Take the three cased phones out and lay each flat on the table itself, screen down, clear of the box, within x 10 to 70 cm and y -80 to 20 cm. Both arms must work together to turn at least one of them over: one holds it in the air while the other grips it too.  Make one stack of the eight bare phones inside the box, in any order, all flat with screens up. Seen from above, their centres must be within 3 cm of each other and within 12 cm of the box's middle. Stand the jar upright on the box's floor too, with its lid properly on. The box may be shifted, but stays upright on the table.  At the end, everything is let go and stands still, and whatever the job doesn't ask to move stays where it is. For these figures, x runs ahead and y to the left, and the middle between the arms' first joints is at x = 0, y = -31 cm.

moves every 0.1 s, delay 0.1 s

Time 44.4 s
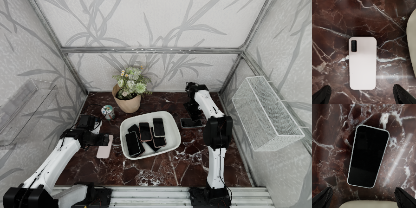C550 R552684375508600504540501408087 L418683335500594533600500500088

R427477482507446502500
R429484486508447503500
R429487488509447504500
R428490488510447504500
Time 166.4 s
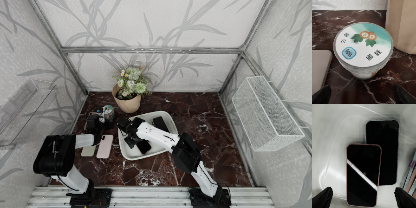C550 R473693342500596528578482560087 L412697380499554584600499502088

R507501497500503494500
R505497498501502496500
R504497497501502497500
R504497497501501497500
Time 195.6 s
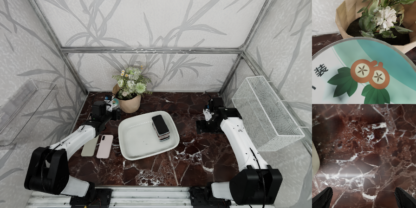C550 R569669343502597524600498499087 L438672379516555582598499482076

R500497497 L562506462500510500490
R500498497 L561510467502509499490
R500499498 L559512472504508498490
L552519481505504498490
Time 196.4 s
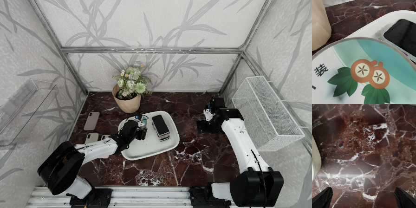C550 R569668342500597525600500500087 L474692361531561573592501461076

L503514512509496495490
L501508509508497495490
L500504508508497495490
L500495507507498495490
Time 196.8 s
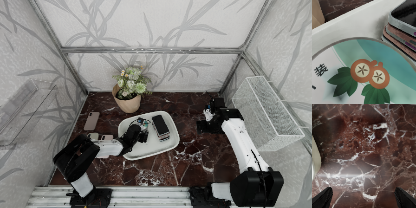C550 R569668342500597525600500500087 L475702362529560574593501463076

L500491506507498496490
L499490504505499497490
L498492503504499498490
L497494502503499498490
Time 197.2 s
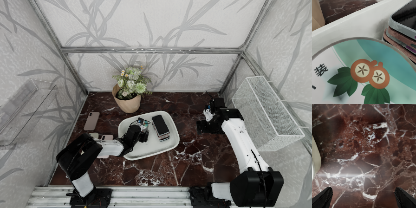C550 R569668342500597525600500500087 L476701363530557576593500463076

L498494502503499498490
L499494501503499498490
L500494501503499499490
L500495501
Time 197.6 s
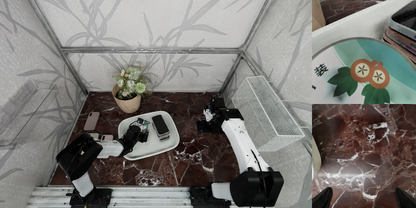C550 R569668342500597525600500500087 L476701363530556577593500464076

L499496502
L499497501
L500498500
hold
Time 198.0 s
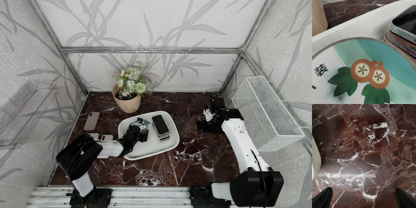C550 R569668342500597525600500500087 L475700363530555578593500464076

hold
L499502500
L499505499
L499508499
L500511499
L500510500
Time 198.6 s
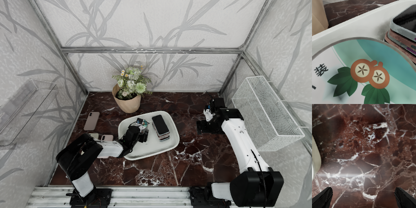C550 R569668342500597525600500500087 L475700363530554579593500465076

L500511500
L500510499
L500509499
L500510499
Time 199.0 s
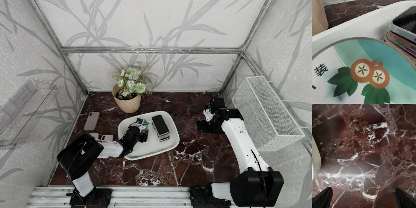C550 R569668342500597525600500500087 L475701363530553579593499465076

L499510499
L499509498
L500505499
L501502499499501500514
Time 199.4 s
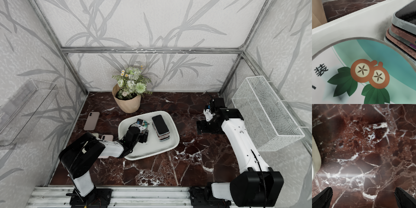C550 R569668342500597525600500500087 L475703363530554579594500465076

L501501500499501500513
L501502500499501500511
L500503499
L500504498
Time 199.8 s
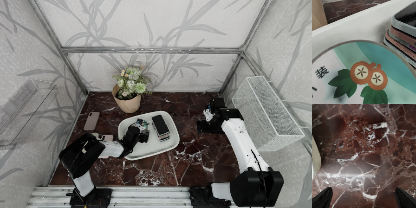C550 R569668342500597525600500500087 L475702363530553579593499465088

L500504498
L499500495
L497496491
L494488484
L491478476
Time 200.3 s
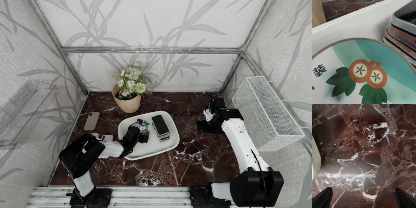C550 R569668342500597525600500500087 L474703362530555578593500464088

L490467474
L491463474
L488459472
L484457470496497503500
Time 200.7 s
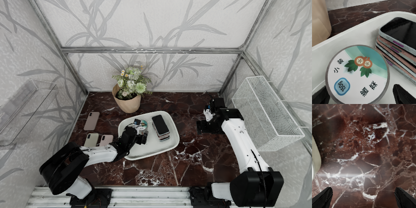C550 R569668342500597525600500500087 L474689356534551579592498462088

L479457460491497506500
L477457454487497508500
L474459446481497510500
L469464439477497512500
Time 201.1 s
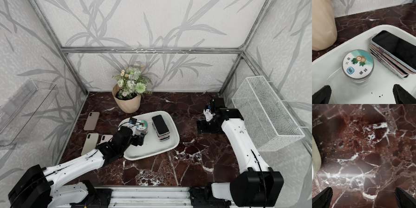C550 R569668342500597525600500500087 L471672346534554577592496462088

L466476440475497514500
L465486443476497515500
L468497455480496514500
L472502464484497512500
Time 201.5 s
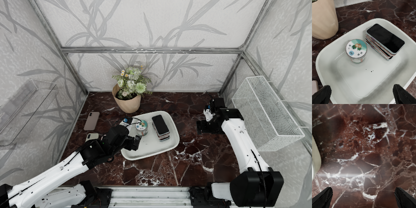C550 R569668342500597525600500500087 L467659332531568566592495462088

L477503477490497509500
L483501485495497506500
L489498491498498503500
L492495494
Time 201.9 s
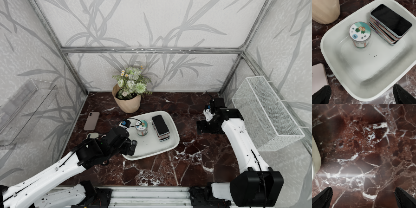C550 R569668342500597525600500500087 L462660326524578558593499463088

L493493497
L493492497
L494493498
L496495499
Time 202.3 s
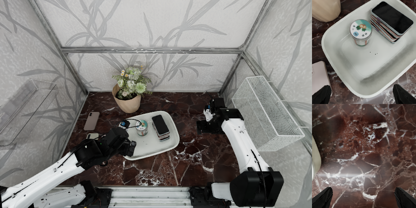C550 R569668342500597525600500500087 L461659325523578558593499464088

L498498500
hold
hold
hold
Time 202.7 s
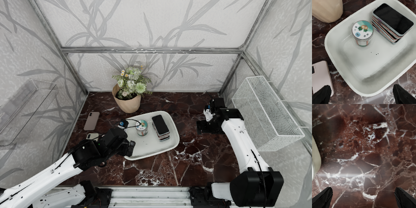C550 R569668342500597525600500500087 L460659325523577559594500465088

hold
hold
hold
hold
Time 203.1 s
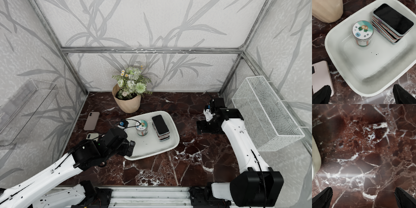C550 R569668342500597525600500500087 L460659325523577559594500465088

hold
hold
hold
hold
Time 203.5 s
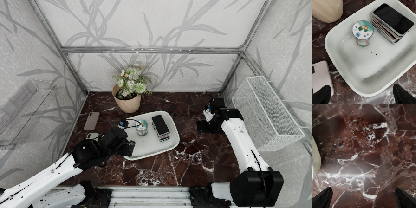C550 R569668342500597525600500500087 L460659325522578559594500465088

hold
hold
hold
hold
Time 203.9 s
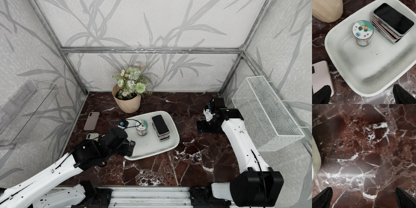C550 R569668342500597525600500500087 L460659325522578559594500465088

done
